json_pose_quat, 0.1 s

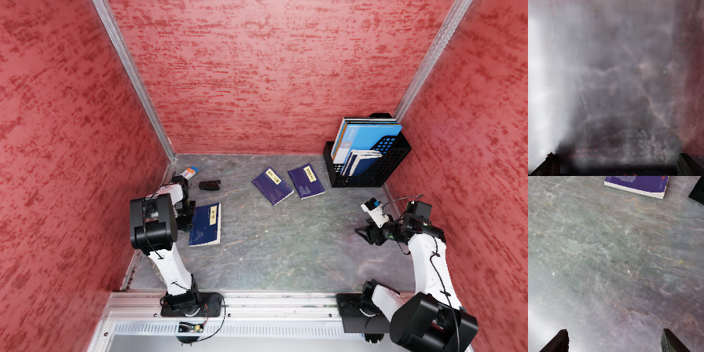R 234 -314 157, 54 39 -75, 57 -82 -1, 59. L 322 389 14, 0 8 -100, 100 7 1, 78. Camera -119 62 883, 63 -1 -78, 0 -100 1
{"right": {"position": [0.234, -0.314, 0.157], "rotation": [0.110, -0.892, -0.281, -0.336], "gripper": 0.059}, "left": {"position": [0.322, 0.389, 0.014], "rotation": [0.028, -0.681, -0.731, -0.031], "gripper": 0.078}}

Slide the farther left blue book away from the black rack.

{"right": {"rotation": [0.111, -0.892, -0.281, -0.337], "gripper": 0.060}, "left": {"position": [0.315, 0.356, 0.011], "rotation": [0.028, -0.685, -0.728, -0.018], "gripper": 0.079}}
